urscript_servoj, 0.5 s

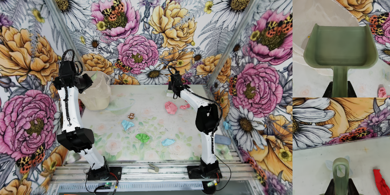R joints 17 125 109 -22 23 16, 596 -184 174, 81 -15 -57, -17 -98 1, 18. L joints 18 102 125 -69 13 -22, 433 402 350, 71 -1 -70, 40 -82 41, 19. Camera -125 56 884, 64 -1 -77, -1 -100 0
servoj([0.2994, 2.1874, 1.8976, -0.3755, 0.3968, 0.2835]) # right
rq_move(207) # right
servoj([0.3187, 1.7760, 2.1768, -1.2009, 0.2261, -0.3901]) # left
rq_move(203) # left

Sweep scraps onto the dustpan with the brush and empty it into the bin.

servoj([0.2985, 2.1906, 1.9002, -0.3661, 0.3972, 0.2856]) # right
rq_move(255) # right
servoj([-0.0204, 1.4891, 1.7580, -0.9634, 0.0411, -0.0548]) # left
rq_move(255) # left
